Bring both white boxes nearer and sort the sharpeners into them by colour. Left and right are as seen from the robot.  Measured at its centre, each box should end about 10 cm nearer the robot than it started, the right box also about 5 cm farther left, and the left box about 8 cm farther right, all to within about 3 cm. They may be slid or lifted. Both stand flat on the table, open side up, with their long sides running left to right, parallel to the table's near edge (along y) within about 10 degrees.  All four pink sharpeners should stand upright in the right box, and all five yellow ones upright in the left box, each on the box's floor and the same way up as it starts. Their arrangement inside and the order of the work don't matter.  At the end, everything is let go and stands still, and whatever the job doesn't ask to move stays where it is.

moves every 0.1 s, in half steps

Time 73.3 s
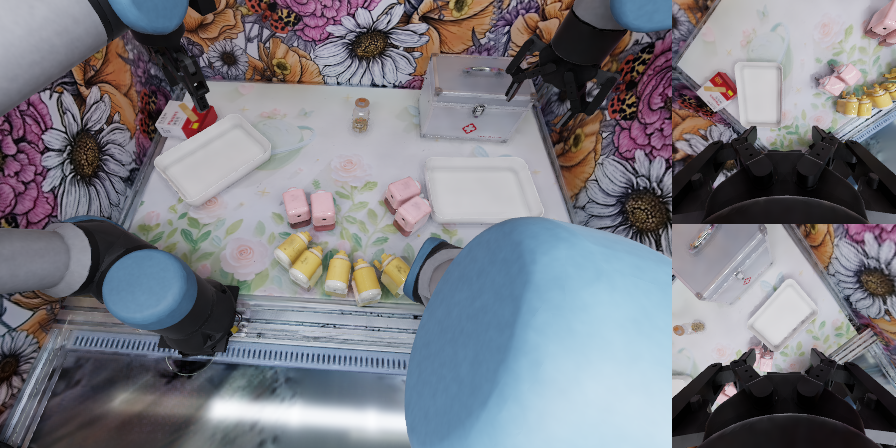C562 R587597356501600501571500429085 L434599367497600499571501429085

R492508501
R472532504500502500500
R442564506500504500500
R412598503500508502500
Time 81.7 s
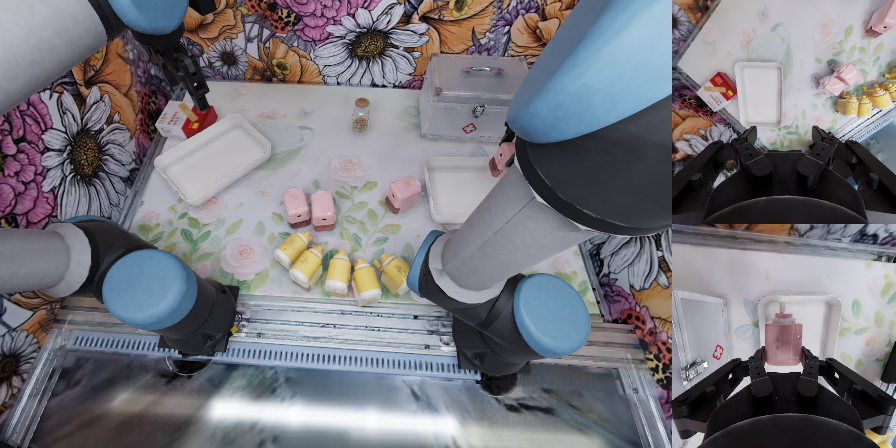C562 R603643372500600500500500400051 L434599367497600499571501429085

hold
hold
R500510500
R500520500
R500528500
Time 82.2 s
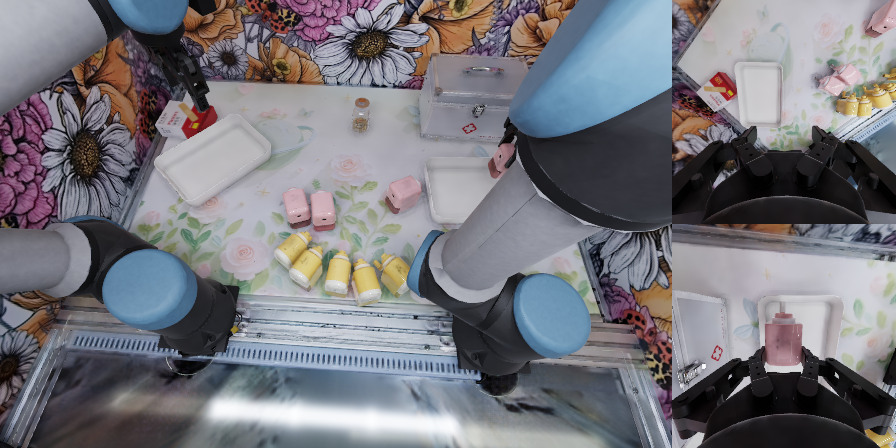C562 R603644373500600501500501400051 L434599367497600499571501429085

R498526500
R498526500
R498524498
R498520498
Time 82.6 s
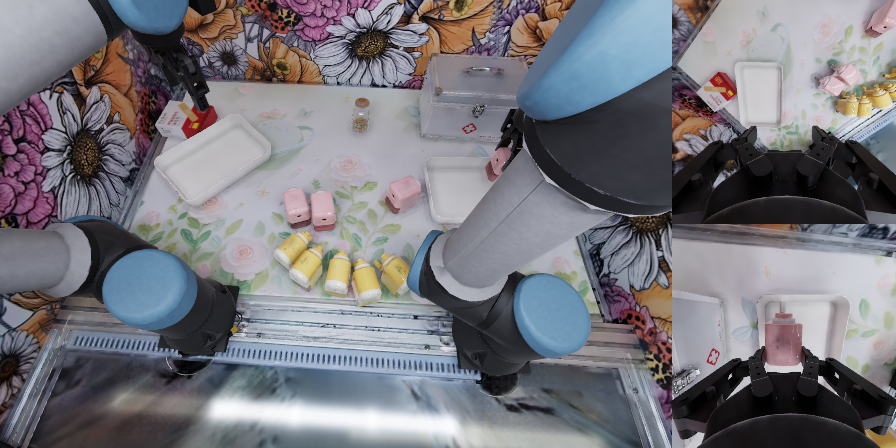C562 R603648373500600501500501400051 L434599367497600499571501429085

R498518496
R498518496
R498518496
R498516498
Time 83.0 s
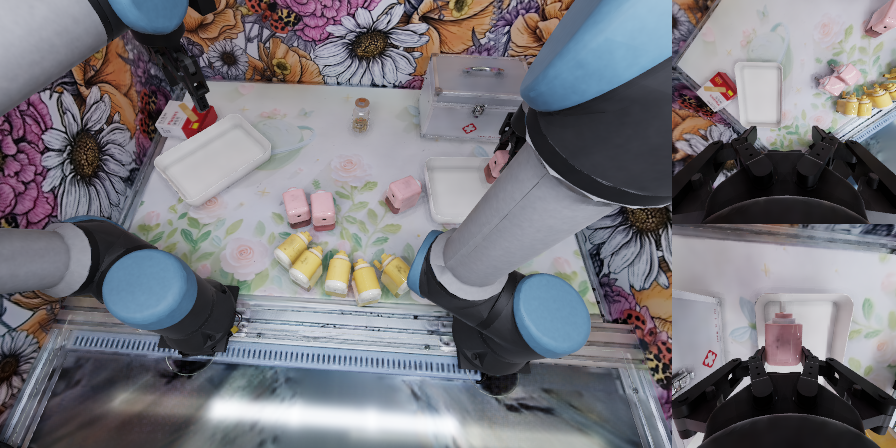C562 R603650373500600501500501400051 L434599367497600499571501429085

R498516498
R498514496
R496514496
R496512496
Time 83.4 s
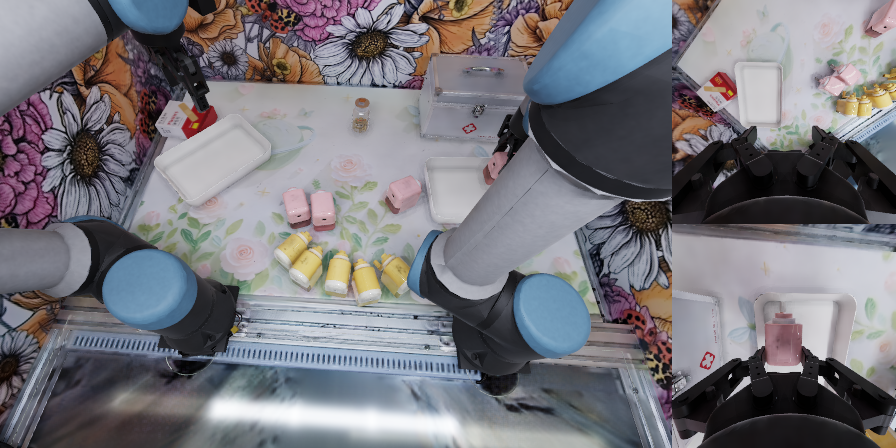C562 R603652373500600501500501400051 L434599367497600499571501429085

R498512496
R498512496
R498512496
R498510498
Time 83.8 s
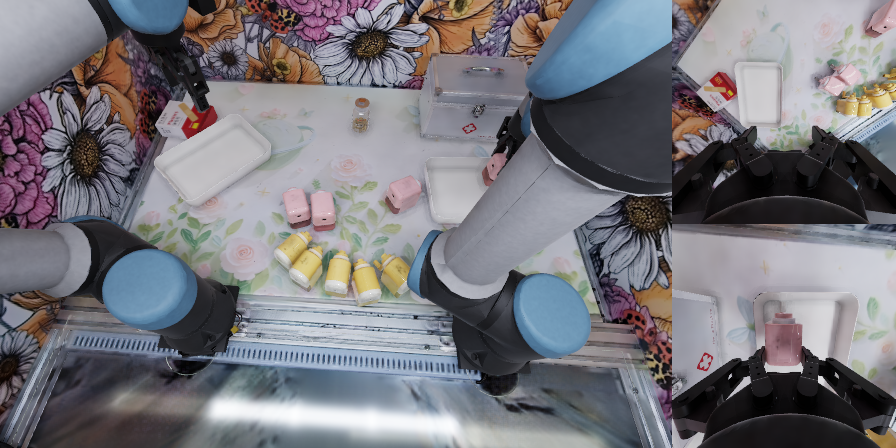C562 R603653373500600501500501400051 L434599367497600499571501429085

R498510498
R498510498
R498510496
R498510496
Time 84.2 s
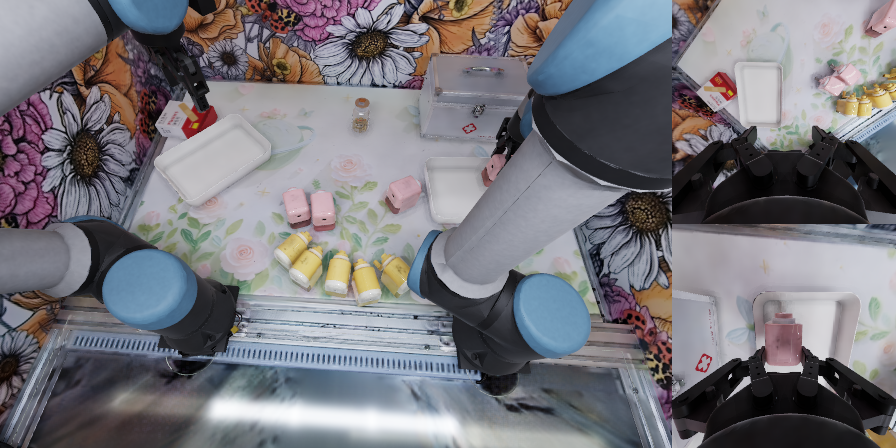C562 R603654373500600501500501400051 L434599367497600499571501429085

R498510496
R498510498
R498510496
R498510496
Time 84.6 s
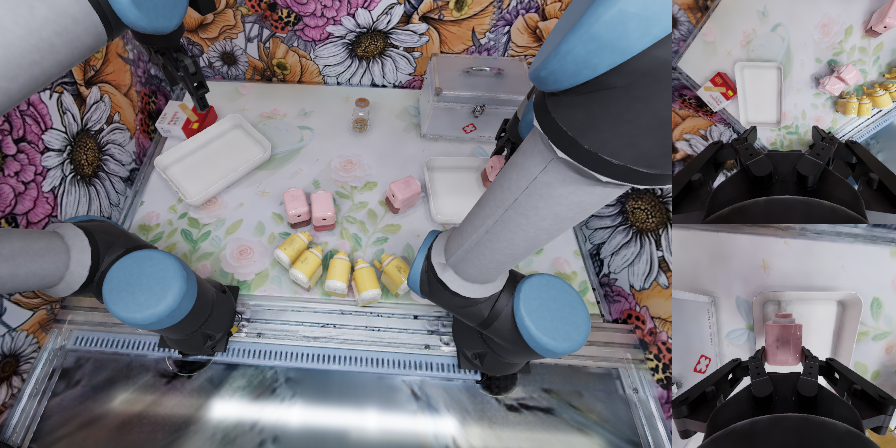C562 R603655373500600501500501400051 L434599367497600499571501429085

R496508496
R498506496
R498504496
R498504496
R498504496
R498504498
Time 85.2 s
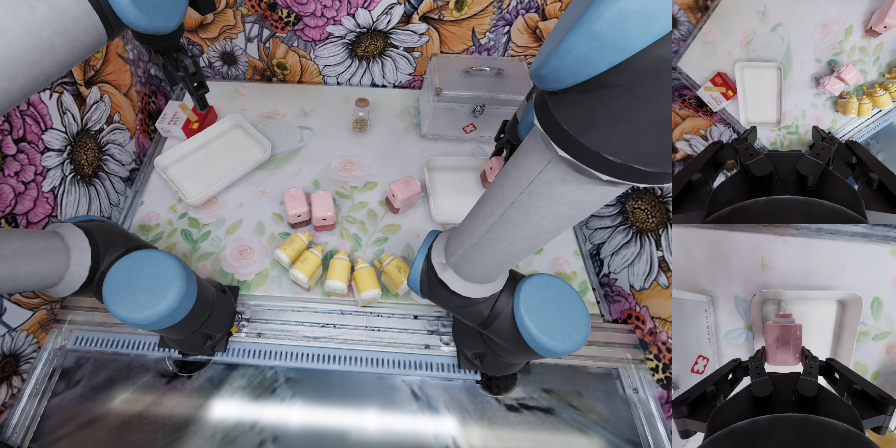C562 R603656373500600500500500400051 L434599367497600499571501429085

hold
hold
hold
hold
R500500500500502500514
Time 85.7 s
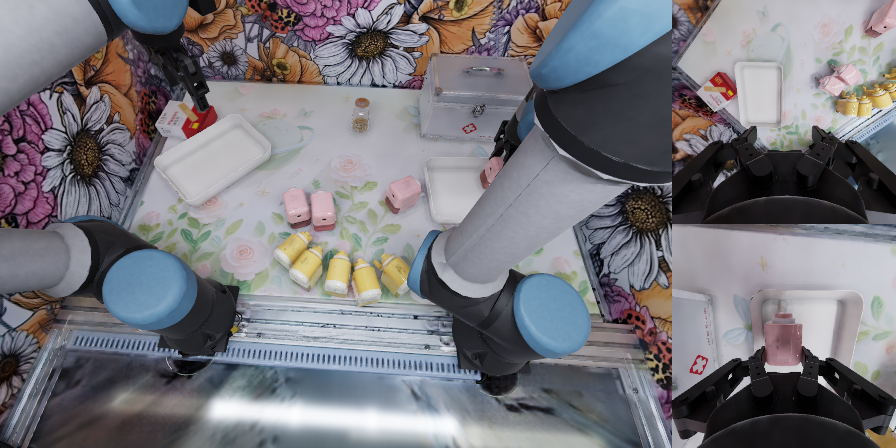C562 R603656373500600500500500400051 L434599367497600499571501429085

R500498500500502500514
R500496500500500500514
R500492500500500500511
R500470502
